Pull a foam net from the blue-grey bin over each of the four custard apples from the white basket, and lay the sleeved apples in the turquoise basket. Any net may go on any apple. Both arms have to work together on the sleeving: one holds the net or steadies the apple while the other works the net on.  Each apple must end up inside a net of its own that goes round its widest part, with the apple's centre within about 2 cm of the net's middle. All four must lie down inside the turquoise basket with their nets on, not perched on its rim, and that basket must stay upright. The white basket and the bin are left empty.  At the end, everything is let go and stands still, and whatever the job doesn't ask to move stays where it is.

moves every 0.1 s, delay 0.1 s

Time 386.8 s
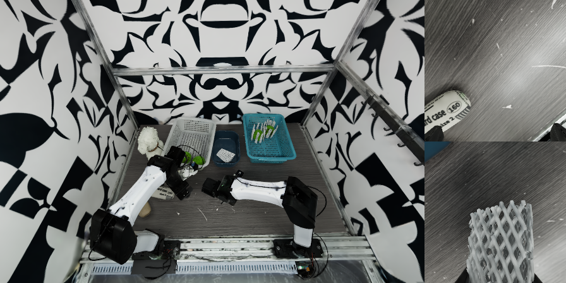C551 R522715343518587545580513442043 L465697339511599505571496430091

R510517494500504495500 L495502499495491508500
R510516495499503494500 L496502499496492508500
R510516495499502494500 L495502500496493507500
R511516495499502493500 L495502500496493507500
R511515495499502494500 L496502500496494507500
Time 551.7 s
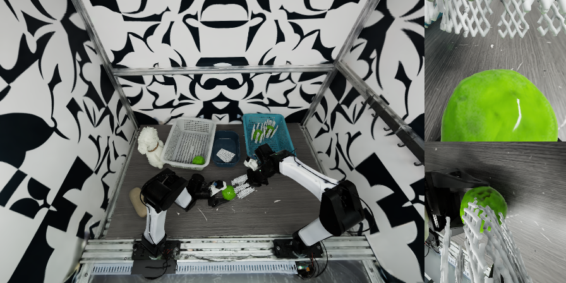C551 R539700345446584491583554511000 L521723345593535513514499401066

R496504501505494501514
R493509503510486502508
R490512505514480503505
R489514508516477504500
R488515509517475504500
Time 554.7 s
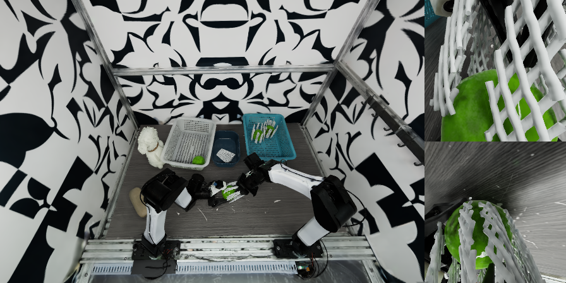C551 R529711341445583490572541445007 L521723345593535513514499401066

R500496501
R500497501
hold
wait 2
R499501501504494501505
R499502502508489501505
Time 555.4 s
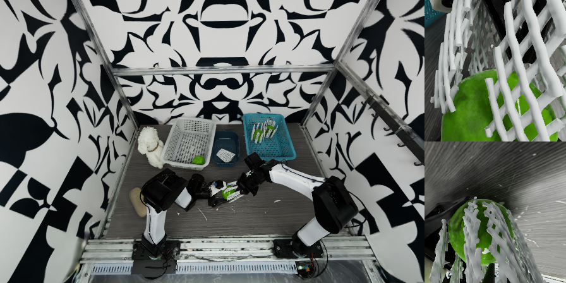C551 R529710342445583491573543447009 L521723345593535513514499401066

R499503503512483502500
R498503504514480502500
R498504505515479502500
R498505506515478502500
R497506507515478502500
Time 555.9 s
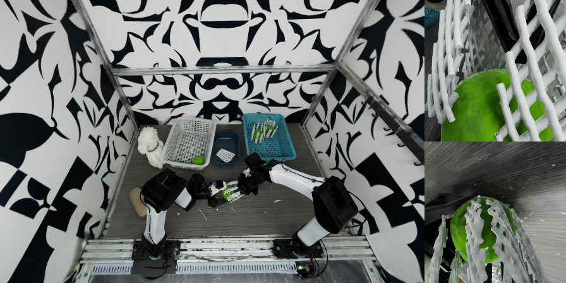C551 R529710342445583491581550470011 L521723345593535513514499401066

R496507507515478502500
R496507508515478503500
R496507508515477503500
R495507509516477503500
R495507509516477503500
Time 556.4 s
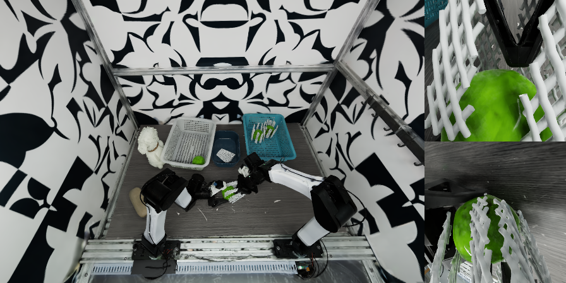C551 R529711342445583491584555500011 L521723345593535513514499401066

R495506509512483502500
R496505508508489502500
R496504507505494502500
R496504506503496501500
R497504506502498501500
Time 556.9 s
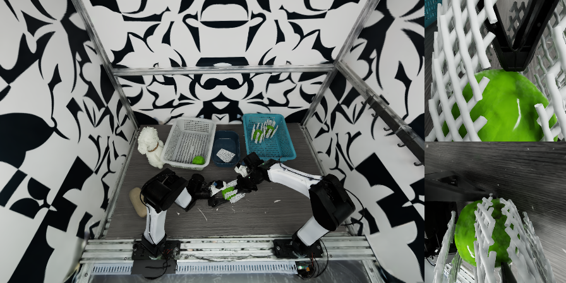C551 R528711343445583491582555512011 L521723345593535513514499401066

R497504506
R497504505
R498503504
R498503504
R499503503
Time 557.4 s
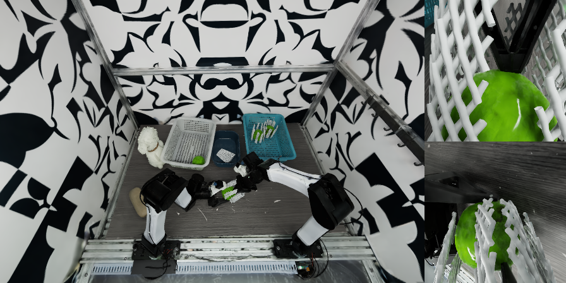C551 R528712344445583491582556514011 L520723345593536513514499401066

R499503503
R499503503
R499503503
R499502502
R499502502
R500502502
R500503502
R500503502
R500502502
R500502502
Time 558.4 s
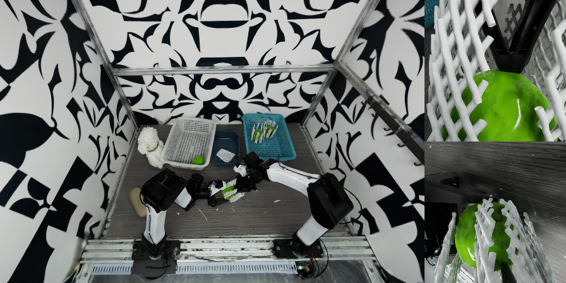C551 R527712344444583491581556515011 L520723345593536513514499401066

R500502502
R500503501
R500501501500500500489
R500499500500500500489
hold
R502501498
R506497498
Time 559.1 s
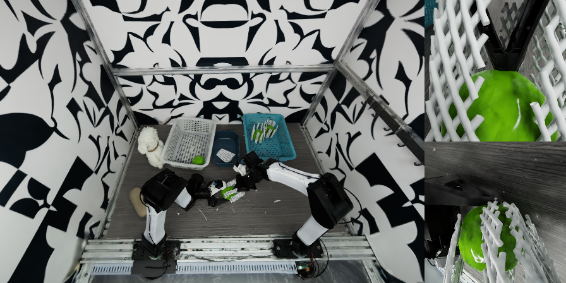C551 R527711345444582491581557515000 L520723345593536513514499401066

R509493498
R514486498
R518479497
R523471496
R526464494
R526461492
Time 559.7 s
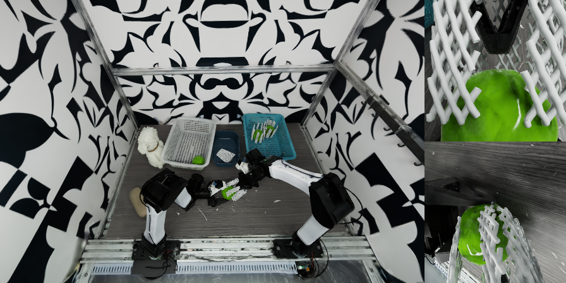C551 R532706348445583493582556515000 L520723345593536513514499401066

R525462490
R523467486497499500500
R521469485496499500500
R515475484496499500500
R509480484496499501500
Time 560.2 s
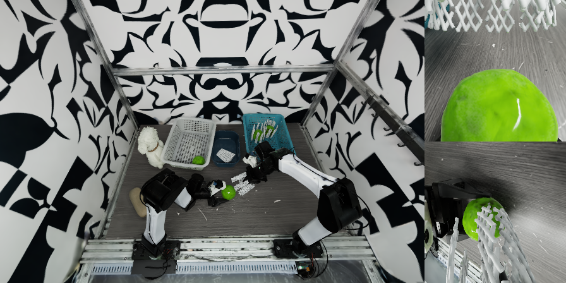C551 R539698350445584494582555516000 L520723345593536513514499401066

R505486483496499501500
R504487485497499501500
R504487486498499502500
R503486487
R503488489
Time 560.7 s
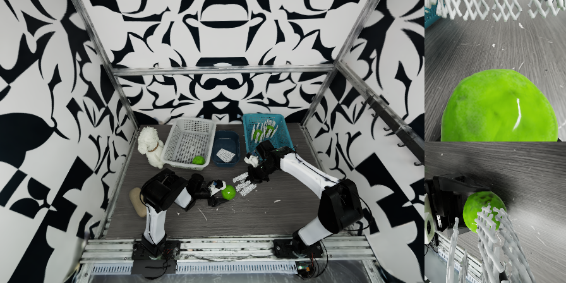C551 R540695347445583492582555516000 L520723345593536513514499401066

R502493493
R501498496
hold
hold
hold
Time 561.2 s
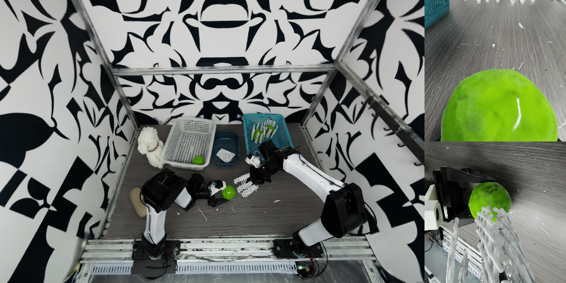C551 R540694345445583491581556515000 L520723345593536513514499401065

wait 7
R493510504504494500514
R486519507508488501509
R481527508511484501507
R478533506512481500500
R481534501510483500500
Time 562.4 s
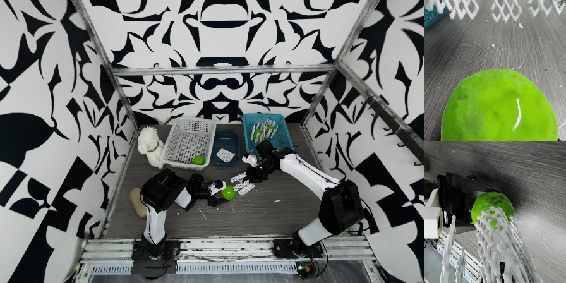C551 R535698348443582492576556532009 L520723345593536513514499401065

R484532500509485499500
R490527498502496498500
R494523496495506497500
R498520494488515496500
R500519492484520495500
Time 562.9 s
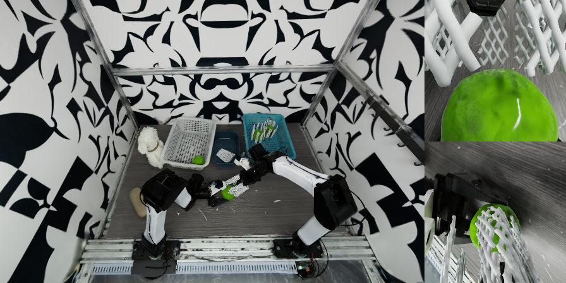C551 R531703349442581493575556536009 L520723345593536513514499401065

R500518491482523495500
R500518489481524494500
R500517490481524494500
R499516490481524495500
R500515491481524495500
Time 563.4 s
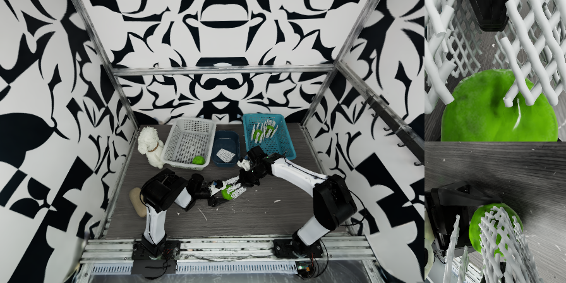C551 R530705347442581493581558503009 L520723345593536513514499401065

R500516490481525495500
R499514490481525495500
R499515489481525494500
R499513490481524494500
R499514490481524494500
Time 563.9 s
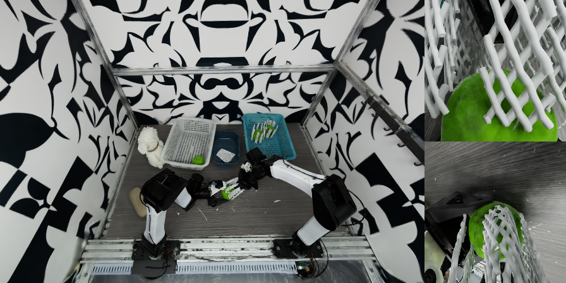C551 R529706346442581492579553469009 L520723345593536513514499401065

R500514492490512495500
R500515493499500496500
R500516494505490497500
R500516494509484498500
R500517495511481498500
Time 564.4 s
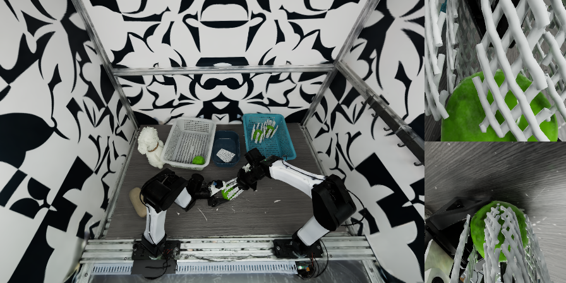C551 R527706346442581493578553465009 L520723345593536513514499401065

R499518495512479498500
R499518494513478497500
R498518494513477497500
R498517494514477498500
R498517495514477498500
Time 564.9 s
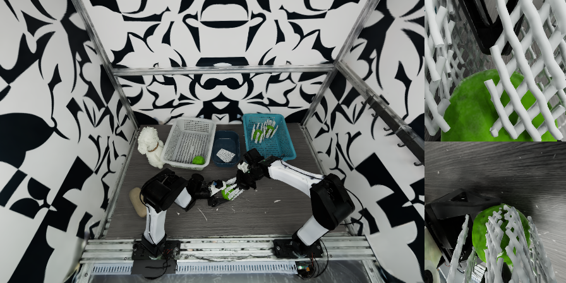C551 R526707346442581493581558494009 L520723345593536513514499401065

R499516495510483498500
R501516495506489497500
R502516494502493496500
R502516494500496496500
R502515494500497496500
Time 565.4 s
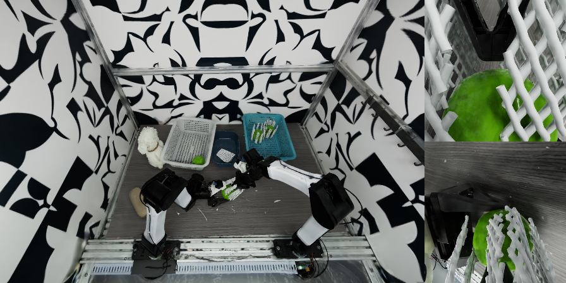C551 R525708347442581493580559510009 L520723345593536513514499401065

R502515494499498496500
R502514494499498496500
R503511494498499497500
R503507496
R502504497
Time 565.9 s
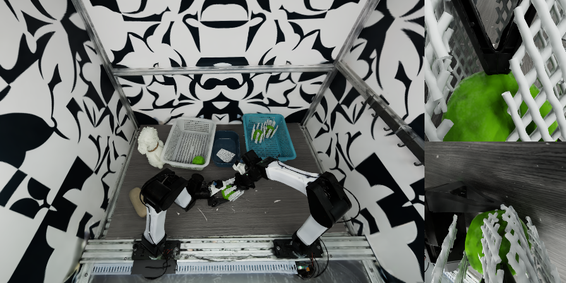C551 R525710346443582492581557512009 L520723345593536513514499401065

R502504497
R502504497
R502504497
R502503497
R502503497
R502503497
R502503497
R502503497
R502503497
R502502497499501495491
R502501498499501492491
R504502498500501486500
R506502499501501481500
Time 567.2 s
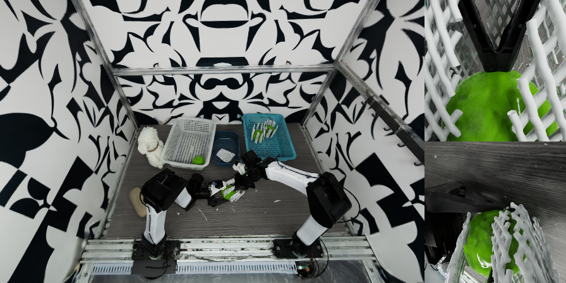C551 R526710346447585493584553513000 L520723345593536513514499401065

R509504500501502478500
R512504501501502477500
R509502500499502491500
R505501499497503504500
R502498499495503515500
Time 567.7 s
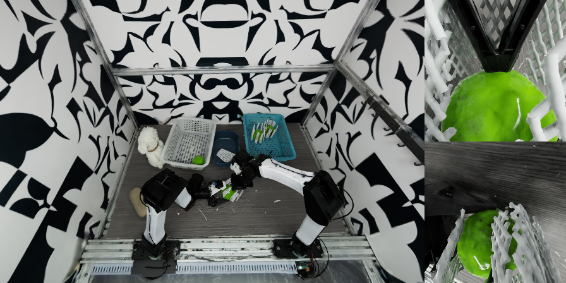C551 R526710346458591495589542516000 L520723345593536513514499401065

R499496497494502521500
R496493497494501524500
R493489497494500526500
R492486498495499527500
R491483498496499529500
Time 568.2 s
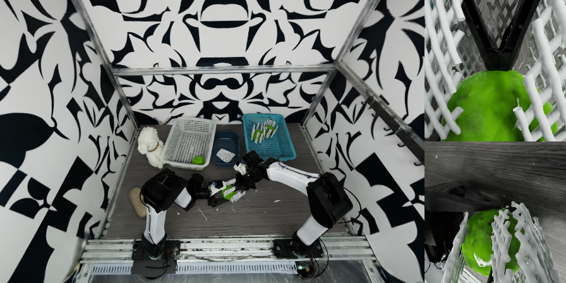C551 R526711346436576491575565508000 L520723345593536513514499401065

R493485498499498514500
R496487499501498500500
R498488500503498488500
R501489501504498481500
R505491502504499477500
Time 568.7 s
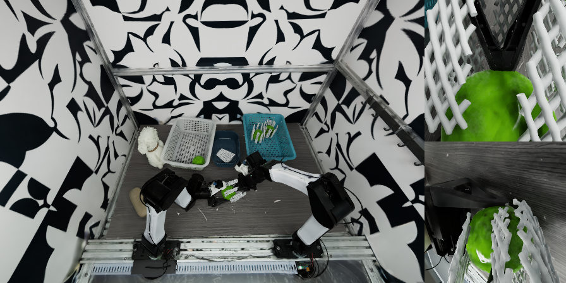C551 R526710345438578490577563510000 L520723345593536513514499401065

R510494505504500475500
R514495506505502474500
R516495507505503473500
R513493506503503487500
R509491506500504502500
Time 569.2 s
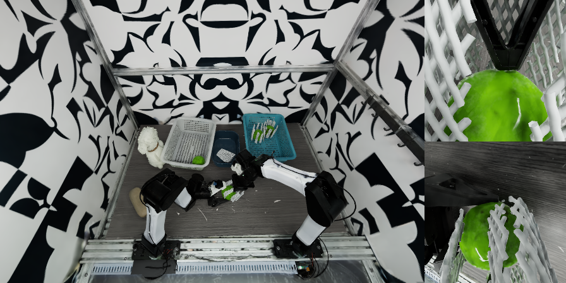C551 R526710344461592492590540516000 L520723345593536513514499401065

R506489505498504514500
R503487504497504522500
R498481505498502526500
R494477506499501529500
R493474507500500527500
